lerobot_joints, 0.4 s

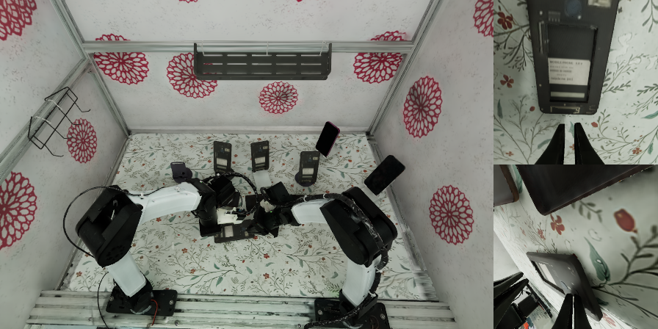R joints 35 106 48 -6 -37 58, 245 -5 20, -4 70 -71, -24 -70 -67, 1. L joints -39 98 59 -50 0 36, 226 121 41, 2 -2 -100, -97 -25 -1, 10. Camera -148 -35 867, 63 5 -78, 6 -100 -2
{"right_j1.pos": 35.3, "right_j2.pos": 106.5, "right_j3.pos": 48.4, "right_j4.pos": -5.7, "right_j5.pos": -37.1, "right_j6.pos": 58.2, "right_grip.pos": 1, "left_j1.pos": -38.9, "left_j2.pos": 98.5, "left_j3.pos": 59.2, "left_j4.pos": -49.7, "left_j5.pos": 0.0, "left_j6.pos": 36.0, "left_grip.pos": 11}

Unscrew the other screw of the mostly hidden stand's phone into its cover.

{"right_j1.pos": 35.3, "right_j2.pos": 106.7, "right_j3.pos": 48.4, "right_j4.pos": -6.4, "right_j5.pos": -36.4, "right_j6.pos": 58.2, "right_grip.pos": 2, "left_j1.pos": -40.4, "left_j2.pos": 100.8, "left_j3.pos": 58.6, "left_j4.pos": -48.0, "left_j5.pos": -1.2, "left_j6.pos": 37.6, "left_grip.pos": 11}
